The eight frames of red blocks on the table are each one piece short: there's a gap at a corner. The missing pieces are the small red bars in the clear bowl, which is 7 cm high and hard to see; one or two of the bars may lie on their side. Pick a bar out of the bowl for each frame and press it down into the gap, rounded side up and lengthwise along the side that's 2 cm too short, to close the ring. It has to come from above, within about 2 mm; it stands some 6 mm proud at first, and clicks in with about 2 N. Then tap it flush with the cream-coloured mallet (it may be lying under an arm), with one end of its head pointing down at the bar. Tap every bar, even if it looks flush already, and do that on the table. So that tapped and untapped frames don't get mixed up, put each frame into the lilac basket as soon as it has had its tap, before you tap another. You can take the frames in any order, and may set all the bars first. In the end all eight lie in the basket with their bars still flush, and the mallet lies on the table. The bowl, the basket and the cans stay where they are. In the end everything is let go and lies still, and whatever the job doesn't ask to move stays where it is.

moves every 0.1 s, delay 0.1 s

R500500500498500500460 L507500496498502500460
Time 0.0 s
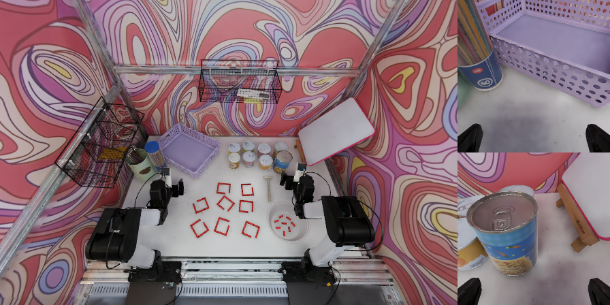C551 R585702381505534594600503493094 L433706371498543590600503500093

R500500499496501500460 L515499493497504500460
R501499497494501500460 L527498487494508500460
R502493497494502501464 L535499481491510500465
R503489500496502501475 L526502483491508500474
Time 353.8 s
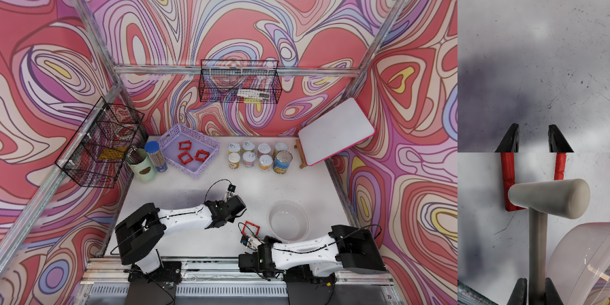C551 R547713301522581554530442576012 L501711337512582556595507470028

R507462497488498506490 L480498472501499497500
R509461498487499506490 L479501472
R512466509487498506490 L481500471
R515474520487497503490 L482500472500499498500
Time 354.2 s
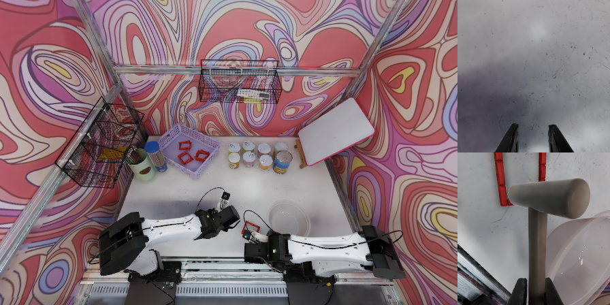C551 R548703301514588545535453581012 L496710328514581557595506469028

R516478527488496503490 L481502470
R505480532490493505490 L485504468500500499500
R497482535491490506490 L490504467
R491485538493490506490 L493505467500500499500
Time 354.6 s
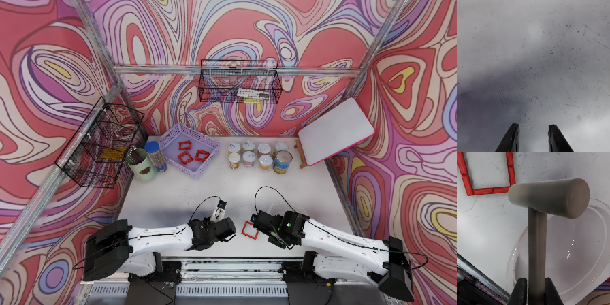C551 R555697311514593533541464584012 L493710319517580557594504466028

R485487542494490507490 L502505473500499499500
R482489544495491508490 L510505480500499498500
R481489546497492508490 L518505485
R479490547498493509490 L526504492
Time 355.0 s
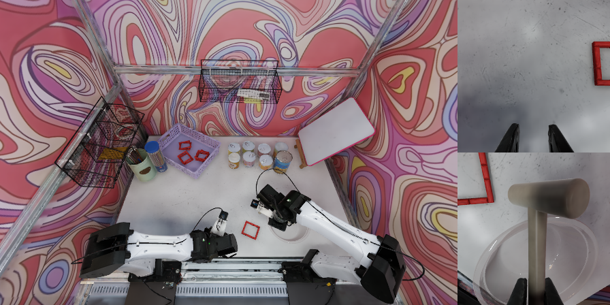C551 R555695323512596524540473588012 L496712310519580556593504463028

R477491547498493509490 L532501496501499498500
R477491547498494509490 L532500500
R476494547498495509490 L533500501501500497500
R476496546498496509490 L534500503500500497500
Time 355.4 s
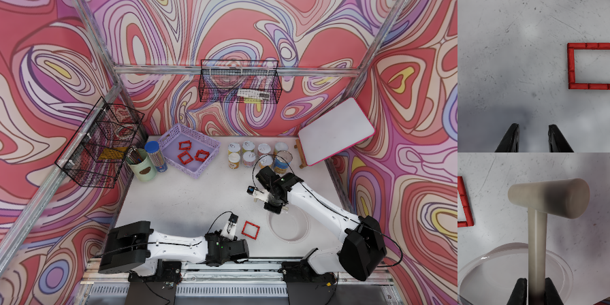C551 R550695337507598519538480590012 L506713308519580556593504463028

R476497545498497509490 L534501503500501497500
R477504543497498509490 L535501504
R478510541496498510490 L536502505
R480514537495498510490 L535502505500502498500
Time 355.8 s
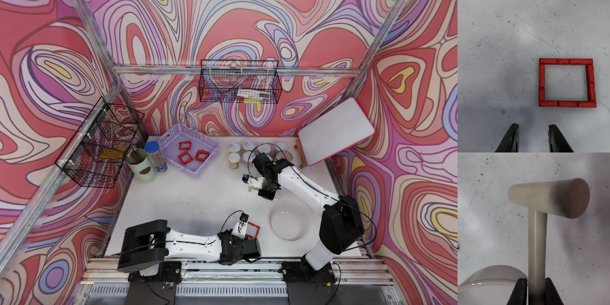C551 R545697350503599514538486592012 L517713309521580557593502463028

R483520528495499510490 L537503506
R485521520496499510490 L536505506500503499500
R488518513498499509490 L532505506
R489515511499499508490 L526507506
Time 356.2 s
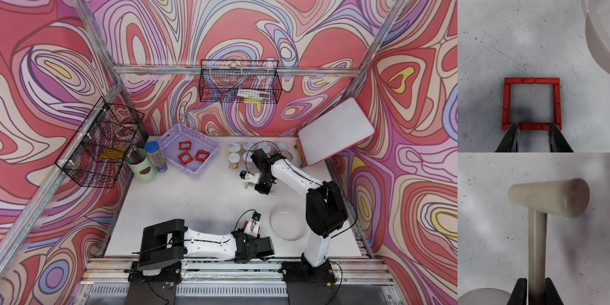C551 R542706357498600506539496592012 L530714311523579557592501461028

R491513508500499507490 L521508506
R493513505499499506490 L517509505
R495509503499499505490 L509513504
R495505504499500504490 L504514502
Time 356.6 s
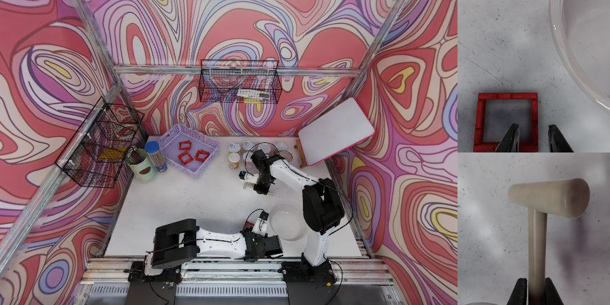C551 R541710358494600504538498592012 L536716313524578557592501460028

R495502504500500504490 L501514501
R496501503500500504490 L501514501
R496500503500500504490 L500512501
R496500503500500503490 L498514500
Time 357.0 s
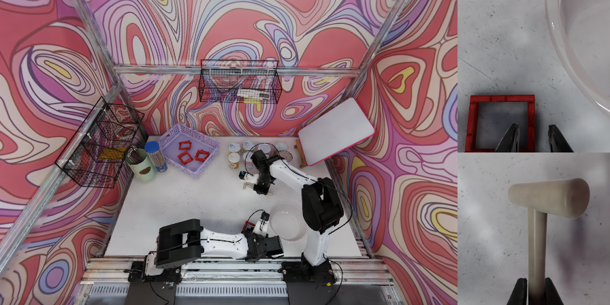C551 R541711359493600504538499592012 L537718313524578557592501460028

R497500502 L497516500
R497500501 L496517500
R498500501 L495515500498501502500
L495512500498501502500
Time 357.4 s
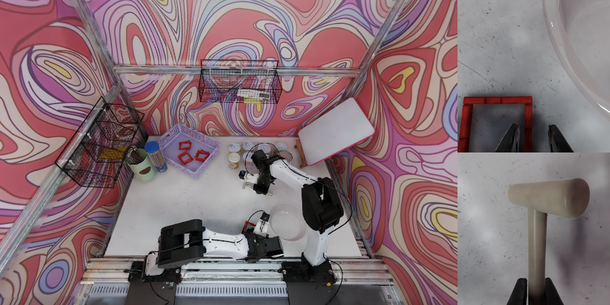C551 R540711359491600504538500592012 L538720313525578558592500460028

L495510500
L495510500
L495510500
L496508500
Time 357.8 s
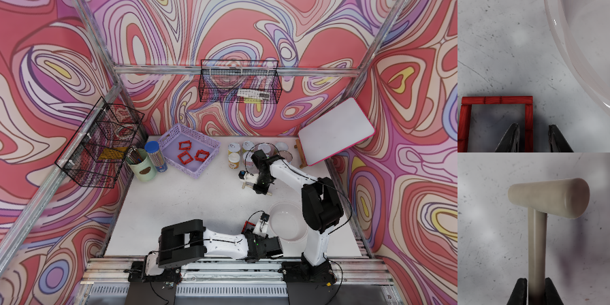C551 R540711359491599504538500592012 L538721313524578557592501460028

L498505500
L499503499
hold
hold
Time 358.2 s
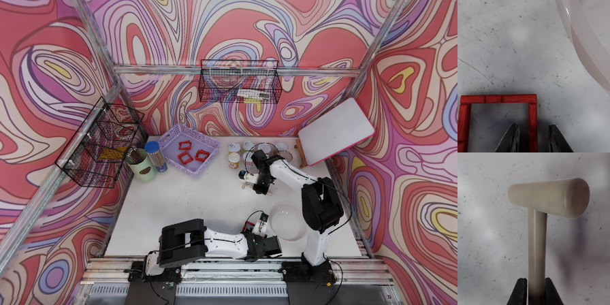C551 R540711359491599504538500592012 L537722313524579556591501459028

hold
hold
L500501500
R500499501
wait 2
L500500500500500500472
L500500500500500500472
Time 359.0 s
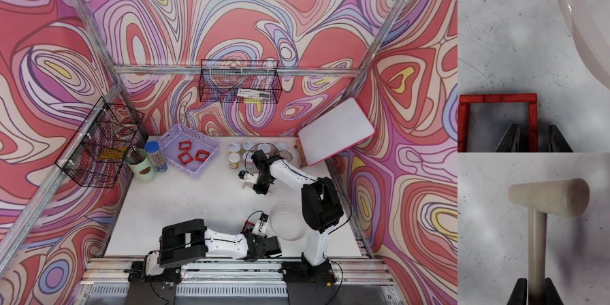C551 R540711359491600504538500592012 L537723313524580556591501459019

L500500500500500500490
L500500500500500500495
L500500500500500500495
L500500500500500500494
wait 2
L500492501
L499483502
L495471509
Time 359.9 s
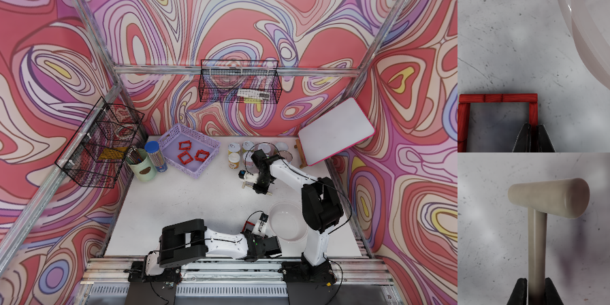C551 R540711359491599504538500592012 L537723313524580556591501459007

L491458515
L492456516
L490454520501500497494
L487458523
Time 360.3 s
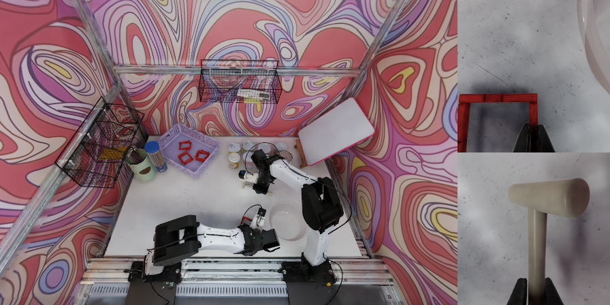C551 R540711359491599504538500592012 L533717317522580556592503461007

L482460527
L486468520
L484472519
L481476520499503499494
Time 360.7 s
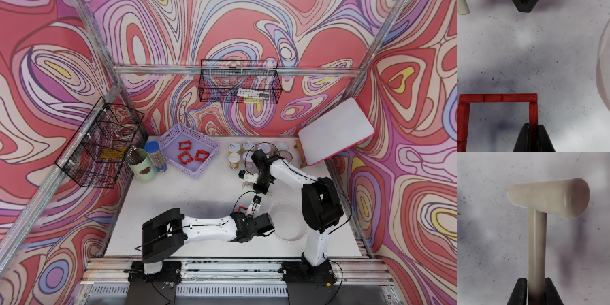C551 R540711359491599504538500592012 L529708326522579557593501462007

L476475525499503500494
L482476521
L484475520501503498494
L483477521500503498494
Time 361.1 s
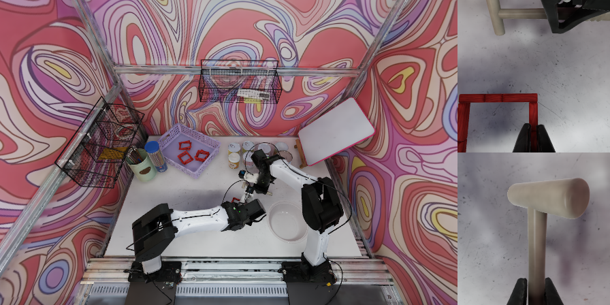C551 R540711359491599504538500592012 L522704335520580556593502463007

L479476526500503498494
L484477522501502497494
L484478521502502497494
L483479521502502497494
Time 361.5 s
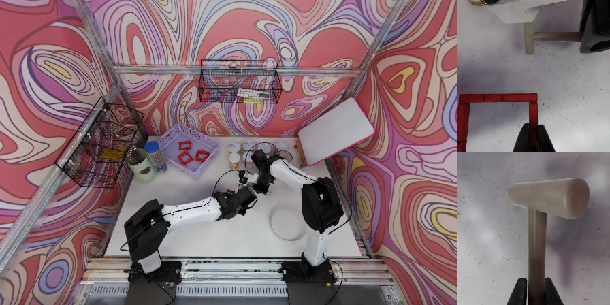C551 R540711359491599504538500592012 L515701343520581556593503463007

L481477527502502496494
L485477523503501496494
L487476523504501495494
L487476525504502495494
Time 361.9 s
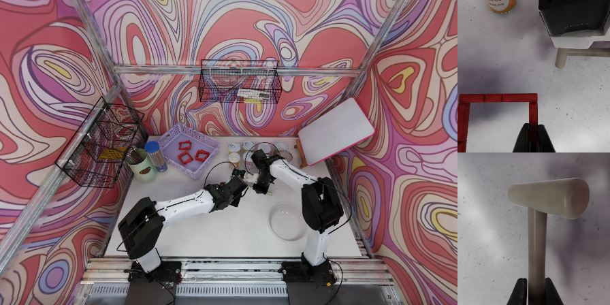C551 R540711359491599504538500592012 L507700351518581555594503465007

L484475531504501495494
L487475526505500495494
L490473526506501494494
L492471529506502493494
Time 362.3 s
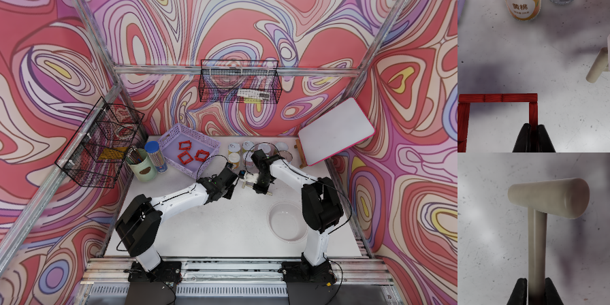C551 R540711359491599504538500592012 L499699359516582555594504467007

L488469536506502493494
L491469531507501493494
R500500499500497500490 L493472531507501494494
R499500499500495500490 L492476531506502495494
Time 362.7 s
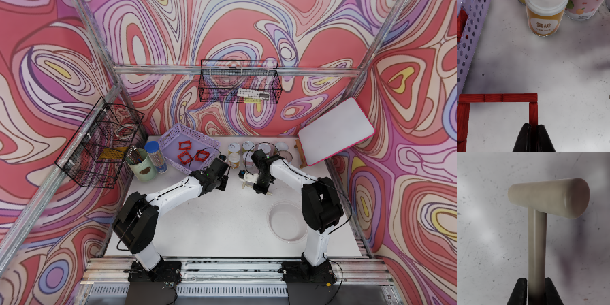C551 R540711359491599504538500592012 L492697368516581557595503469007

R498500498500493500490 L488476538506502495494
R498500498500495500490 L490479532506501495494
R494500493500491501490 L491483531505501496494
R489499489500488501490 L491484532505502496494
